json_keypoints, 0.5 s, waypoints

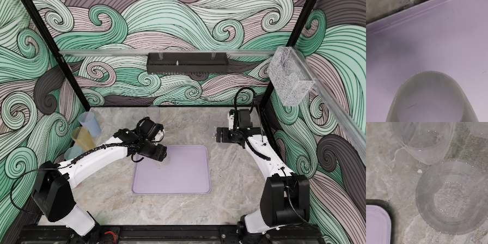R 392 -263 161, 58 13 -80, 4 -99 -13, 96. L 305 57 147, 34 -28 -90, -38 -91 14, 64. Camera -129 -58 877, 65 0 -76, 0 -100 -1
{"right": {"points": [322.2, -278.7, 257.4, 389.8, -205.8, 168.8, 394.3, -320.4, 153.5]}, "left": {"points": [265.3, 91.2, 255.1, 289.4, 19.3, 153.1, 321.5, 95.6, 141.2]}}

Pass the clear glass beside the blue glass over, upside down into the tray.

{"right": {"points": [318.7, -287.1, 248.2, 385.5, -224.7, 151.0, 392.5, -340.8, 151.0]}, "left": {"points": [258.1, 85.5, 253.1, 283.6, 36.4, 141.4, 310.4, 98.1, 140.7]}}
